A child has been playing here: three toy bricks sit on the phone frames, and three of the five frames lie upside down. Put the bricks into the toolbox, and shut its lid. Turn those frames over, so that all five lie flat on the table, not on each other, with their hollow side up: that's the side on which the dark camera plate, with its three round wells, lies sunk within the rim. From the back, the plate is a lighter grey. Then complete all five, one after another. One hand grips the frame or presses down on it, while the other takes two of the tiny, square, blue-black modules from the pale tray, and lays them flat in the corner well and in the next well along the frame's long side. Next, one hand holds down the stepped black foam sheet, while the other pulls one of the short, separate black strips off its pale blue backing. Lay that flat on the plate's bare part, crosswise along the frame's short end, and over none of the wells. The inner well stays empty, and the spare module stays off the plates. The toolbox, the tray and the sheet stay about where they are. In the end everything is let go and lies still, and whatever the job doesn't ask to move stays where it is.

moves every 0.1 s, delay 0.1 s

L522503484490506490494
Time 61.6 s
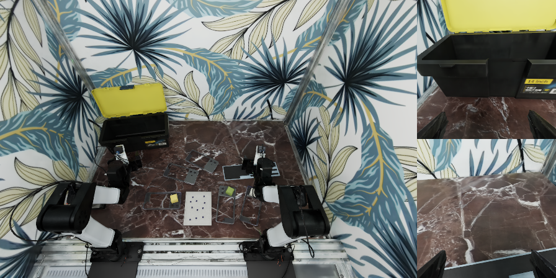C551 R558699381505540592600504494093 L397693384479523595598504521093

L544507469480512481494
L561508455471514475490
L568518448463514473493
L566534444454510475490
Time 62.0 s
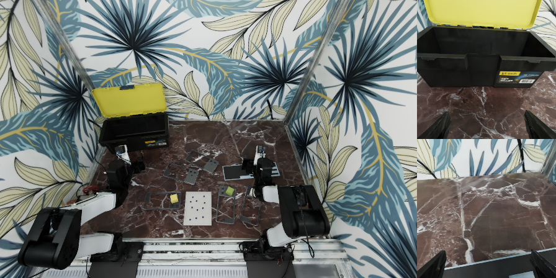C551 R558699381505540592600504494093 L407689378491531595599493512085

L563540439449507479494
L560538434448502484490
L557530432449499489493
L555526433450494496490
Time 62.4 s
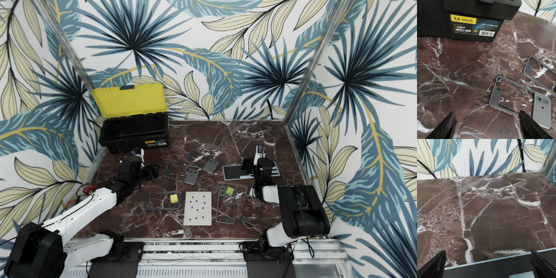C551 R558699381505540592600504494093 L434694362517569571596473503071

L551524433451491501494
L543523436455488508491
L535522439459486513494
L514527454468487515500
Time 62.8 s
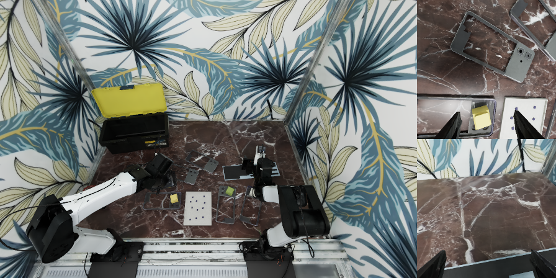C551 R558699381505540592600504494093 L456700345517592535596477514059

L497531466475489516500
L485526478483491513500
L485517485489494511500
L491505492494496506500
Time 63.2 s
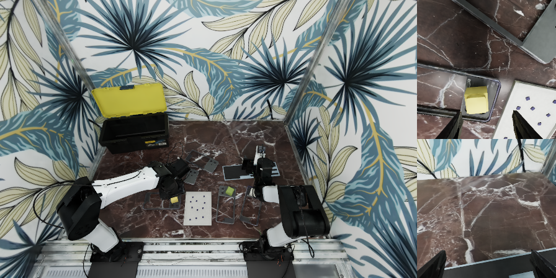C551 R558699381505540592600504494093 L460709336503599513597494524058

L493500495496498504500
L493498496497498504500
L494498495497499504500
L494498495497499504500
L494499495497499504500
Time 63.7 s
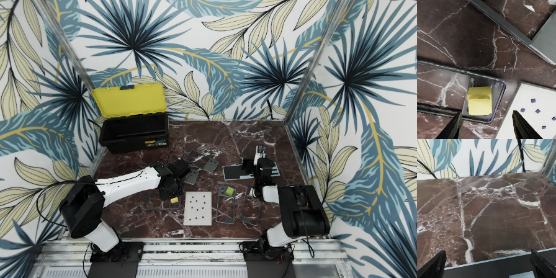C551 R558699381505540592600504494093 L459710335501599512596496526058

L494499496497499503500
L495500497498499503500
L497500498
hold
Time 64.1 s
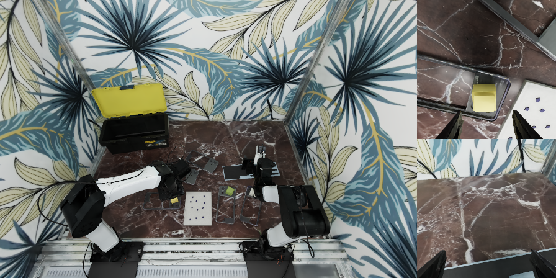C551 R558699381505540592600504494093 L458710334498600509596499527058

hold
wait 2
L499506502
L497512502
L497515502
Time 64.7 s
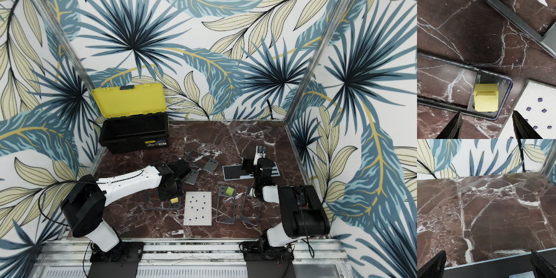C551 R558699381505540592600504494093 L458710334497600508596500527058

L496517501
L496517501
L497517502
L497513502
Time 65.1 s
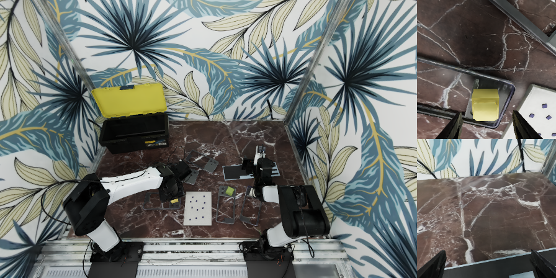C551 R558699381505540592600504494093 L458714334497600508596500527058

L496509501
L496506501
L495506500
L495505500
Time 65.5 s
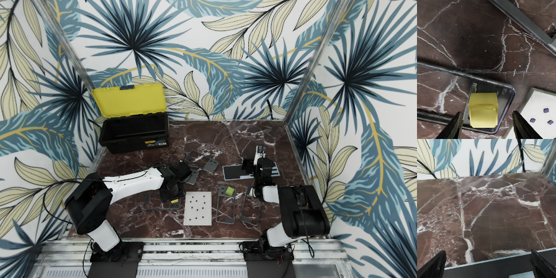C551 R558699381505540592600504494093 L458715335498600509596500527058

L495505500
L496504500
L498502501
hold
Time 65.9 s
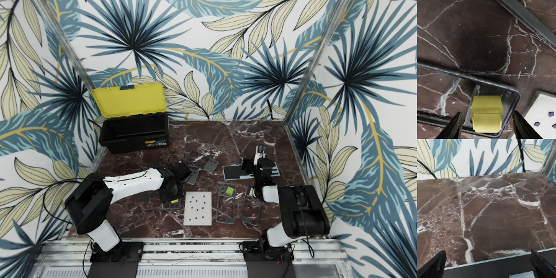C551 R558699381505540592600504494093 L457716334497600509596500528058

hold
hold
hold
hold
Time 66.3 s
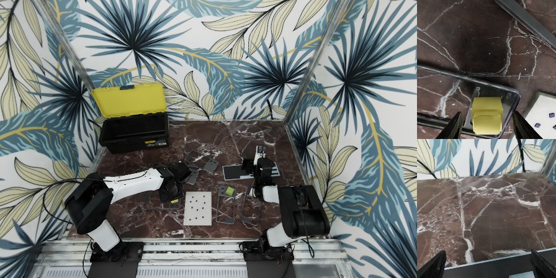C551 R558699381505540592600504494093 L457717335497600509596500527058

L499500499500501500463
L499500499500501500463
L500500500500500500480
L500499500500500499492
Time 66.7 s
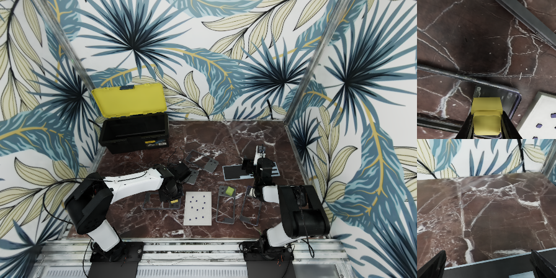C551 R558699381505540592600504494093 L457717335497600509596500527030

L500499500500500499491
L500499500500500499491
L503482502505500495490
L506466505509500490490
L507453511513500486490
L507448515515500484490
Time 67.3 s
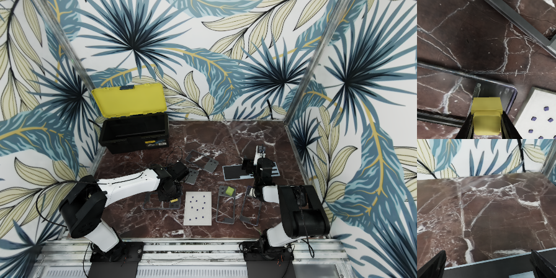C551 R558699381505540592600504494093 L457712335502599514596494527030

L496452530513487486490
L487456544511474487490
L479458558510464486490
L477455566511460485490
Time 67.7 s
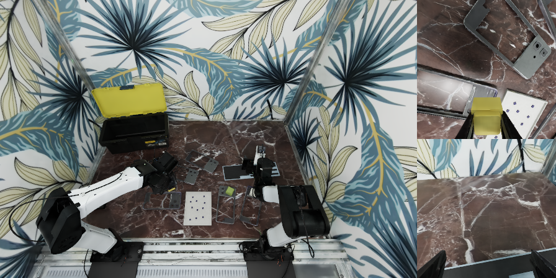C551 R558699381505540592600504494093 L455700342511596526592480535030

L475455568512458484490
L475456570512458484490
L475460570511458484490
L475460571512458483490
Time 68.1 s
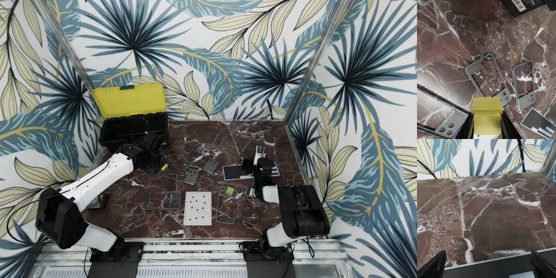C551 R558699381505540592600504494093 L444686365509590542561461569030

L474459572513457483490
L473458572515457482490
L474461574516457482490
L474465573516457481490
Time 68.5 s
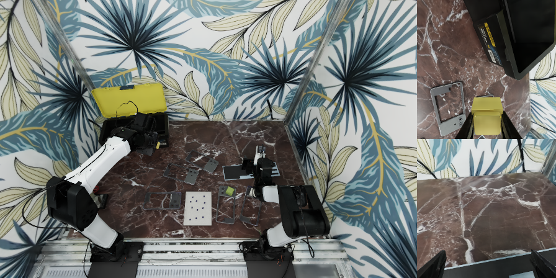C551 R558699381505540592600504494093 L435675387501584554521447582030

L478472573515469485490
L481477572514480489490
L485483571513490493490
L489486571513495495490
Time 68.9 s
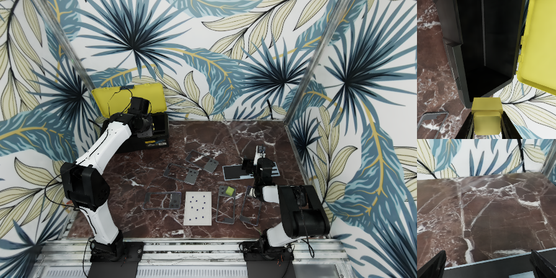C551 R558699381505540592600504494093 L428669406494578562491437577030

L494492569513498496490
L497497567513501497490
L501509553507502498490
L504518540502503498490
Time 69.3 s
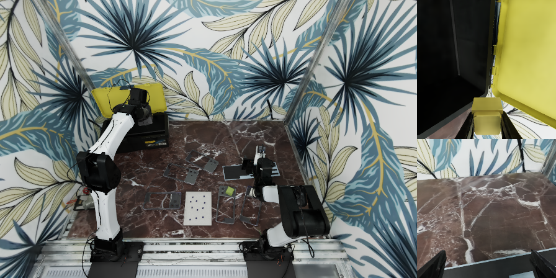C551 R558699381505540592600504494093 L422669429491571570484430570030

L507528525498503499490
L508537514494503499490
L507543509493503499490
L507545509493503499490
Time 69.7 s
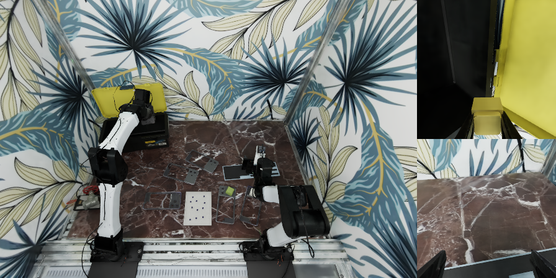C551 R558699381505540592600504494093 L422679436491574567485433572030

L507546508493503499490
L507547508493503500490
L506545507493502500490
L506542506494502499490
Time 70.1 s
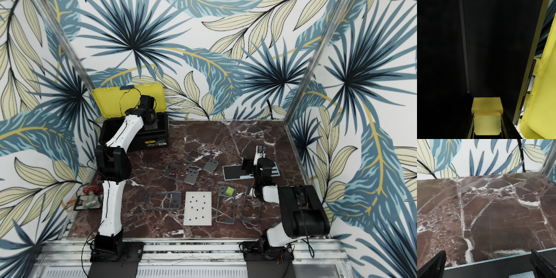C551 R558699381505540592600504494093 L422691436490579561486439578030

L506534505495502499490
L506528505496502499490
L506524505497502499490
L506521505498502499490
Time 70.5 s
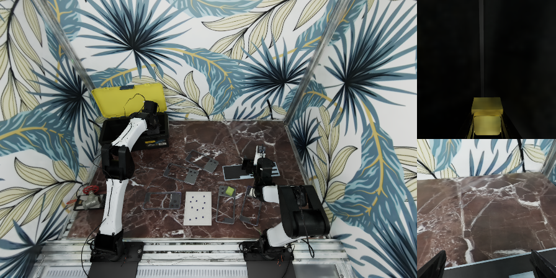C551 R558699381505540592600504494093 L422705436489584553487446583030

L505519503498502499490
L505517503
L505514504
L505513504
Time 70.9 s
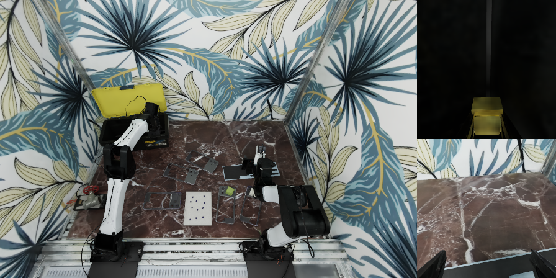C551 R558699381505540592600504494093 L422708436489585552487447584030

L505511504
L506510504
L506510504
L505510503
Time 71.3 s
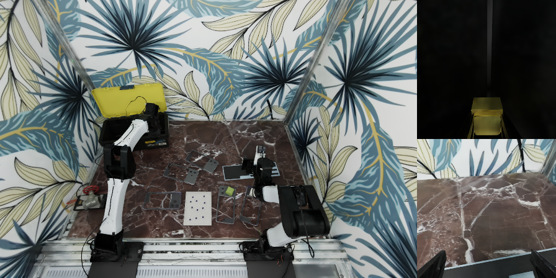C551 R558699381505540592600504494093 L423709436489585552487447584030

L504506502
L504499502
L503496502
L502496501
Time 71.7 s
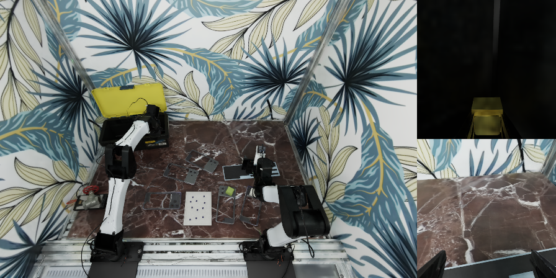C551 R558699381505540592600504494093 L423712437490586551488448585030

L501497501
L501496501
L501496501
L501497501
L500497501
L500497501
L500497500
L500498500
hold
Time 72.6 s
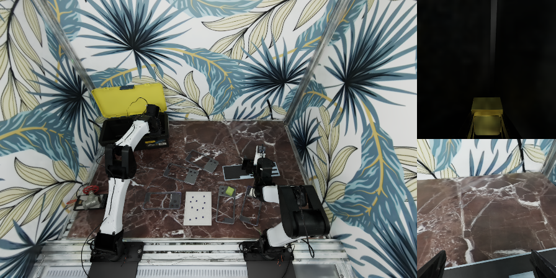C551 R558699381505540592600504494093 L423712437491585552488448584030

hold
L500499499499500500514
L500499500499500500512
L500499500499500500509
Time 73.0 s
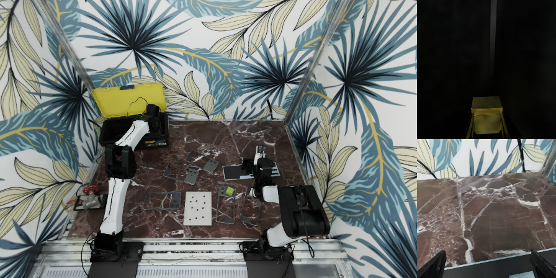C551 R558699381505540592600504494093 L423711437491585552487447584037

L500504498
L500509496
L500510496
R517493480489503496500 L500486498502500499500
